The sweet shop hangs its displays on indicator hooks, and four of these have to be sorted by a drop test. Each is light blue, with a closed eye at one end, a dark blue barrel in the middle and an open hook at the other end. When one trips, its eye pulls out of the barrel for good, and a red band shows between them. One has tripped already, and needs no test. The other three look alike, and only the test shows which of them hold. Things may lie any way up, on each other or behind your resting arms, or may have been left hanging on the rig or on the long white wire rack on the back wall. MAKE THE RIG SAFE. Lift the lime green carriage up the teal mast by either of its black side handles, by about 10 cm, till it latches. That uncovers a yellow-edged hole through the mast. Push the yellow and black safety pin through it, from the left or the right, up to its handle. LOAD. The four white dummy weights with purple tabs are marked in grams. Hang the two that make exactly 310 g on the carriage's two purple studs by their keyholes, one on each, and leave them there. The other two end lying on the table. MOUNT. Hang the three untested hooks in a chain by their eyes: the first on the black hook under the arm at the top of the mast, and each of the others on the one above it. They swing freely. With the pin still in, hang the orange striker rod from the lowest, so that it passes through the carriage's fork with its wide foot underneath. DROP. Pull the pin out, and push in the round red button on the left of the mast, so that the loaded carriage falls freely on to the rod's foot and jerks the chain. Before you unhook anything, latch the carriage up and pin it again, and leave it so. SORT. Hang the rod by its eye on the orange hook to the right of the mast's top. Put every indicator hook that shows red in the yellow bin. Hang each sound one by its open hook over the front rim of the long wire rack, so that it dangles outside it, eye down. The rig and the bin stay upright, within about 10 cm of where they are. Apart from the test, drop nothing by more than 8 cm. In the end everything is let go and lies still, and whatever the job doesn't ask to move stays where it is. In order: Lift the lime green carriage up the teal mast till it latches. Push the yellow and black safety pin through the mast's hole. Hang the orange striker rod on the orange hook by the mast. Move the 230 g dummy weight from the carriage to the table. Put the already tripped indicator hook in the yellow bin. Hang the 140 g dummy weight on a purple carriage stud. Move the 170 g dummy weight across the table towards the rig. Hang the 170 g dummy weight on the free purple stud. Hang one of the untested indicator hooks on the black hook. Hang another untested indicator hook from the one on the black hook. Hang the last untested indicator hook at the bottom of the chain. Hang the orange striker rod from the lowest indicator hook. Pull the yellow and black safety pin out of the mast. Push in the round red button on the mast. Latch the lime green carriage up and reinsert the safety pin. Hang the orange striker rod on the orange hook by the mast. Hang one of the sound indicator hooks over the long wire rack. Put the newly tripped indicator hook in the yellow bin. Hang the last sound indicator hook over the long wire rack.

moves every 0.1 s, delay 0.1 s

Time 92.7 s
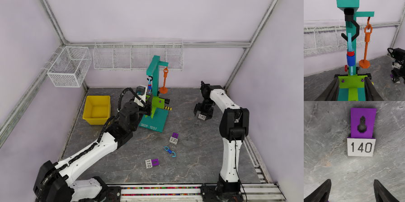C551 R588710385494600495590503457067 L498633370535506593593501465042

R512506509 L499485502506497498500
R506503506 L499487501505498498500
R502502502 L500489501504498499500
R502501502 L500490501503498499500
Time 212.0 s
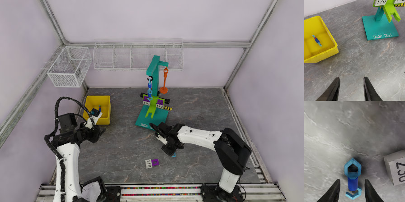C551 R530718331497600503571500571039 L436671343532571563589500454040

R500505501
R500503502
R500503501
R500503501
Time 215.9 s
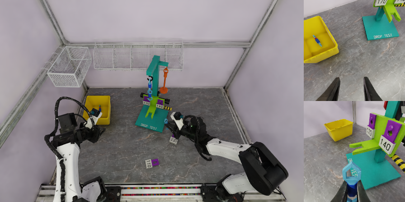C551 R523683360419526552555505583015 L436671343532571563589500454040

R462436536527480530490
R461444529522482527490
R465455522516485523490
R474464514513489517490
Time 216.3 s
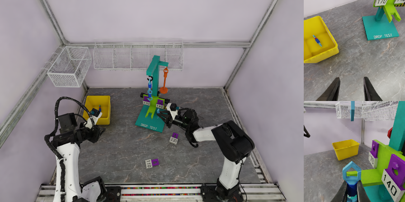C551 R509676376408497539539504592015 L436671343532571563589500454040

R480472510510492513490
R488476503509495509490
R493480498508497506490
R498481496507498505490
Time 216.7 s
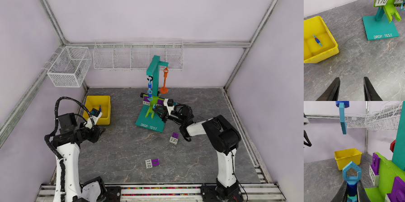C551 R505674379407489534534504594015 L436671343532571563589500454040

R499482497507499504490
R499482497507499504490
R499483498507499504490
R499484498506499504490
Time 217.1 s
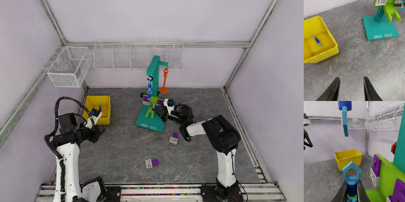C551 R505673379407487533533503594015 L436671343532571563589500454040

R499488499505499503490
R499494499
hold
hold
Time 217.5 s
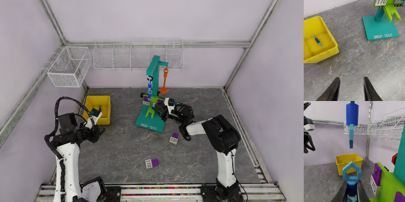C551 R504668378407482531532498595015 L436671343532571563589500454040

R500503501
R500503501
R500503501
R500503501
R500502501
hold
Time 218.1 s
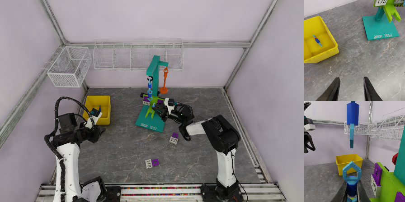C551 R504669378406483531532498595015 L436671343532571563589500454040

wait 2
R491502504498501499490
R481504508497501498490
R472503510497501499490
R470504511497501499490
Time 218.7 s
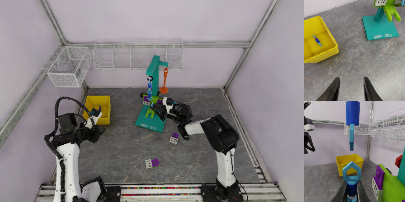C551 R499668379406483529530499595015 L436671343532571563589500454040

R476501511497502498490
R483496510498502498490
R493487508500503499490
R500480506501503500490
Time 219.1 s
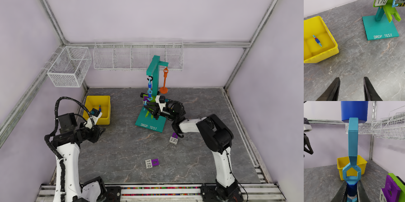C551 R492667381405484528528501596015 L436671343532571563589500454040

R503484504501503500490
R503484503502503501490
R504481502503503502490
R504480502504503502490
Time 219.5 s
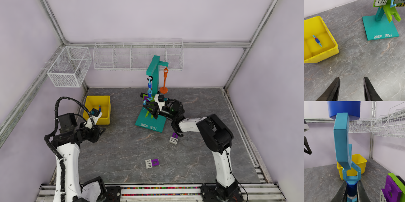C551 R492668382405486528528503596015 L436671343532571563589500454040

R504480501504503502490
R504480501505503502490
R504481501504502502490
R503486500503502501490
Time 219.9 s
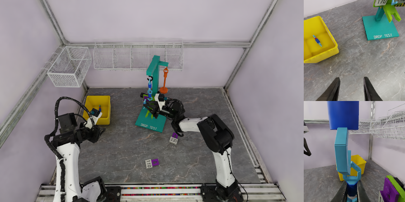C551 R492665382406484530530501595015 L436671343532571563589500454040

R502494501
hold
R500504501
R500504501
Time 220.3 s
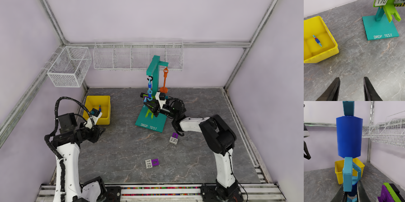C551 R492662382406483530531500595015 L436671343532571563589500454040

R500504500
R500503500
R500503500
R500503500
R500503500
R500503500
R500503500
R501501500
R502500500
R502498499
R502496498
R502494497
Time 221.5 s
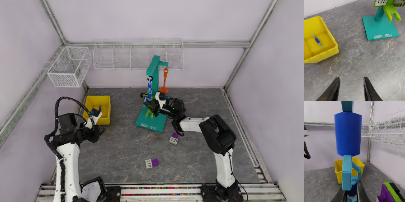C551 R492663382406484531531500595015 L436671343532571563589500454040

R502491496
R503489496
R504488496
R504488496
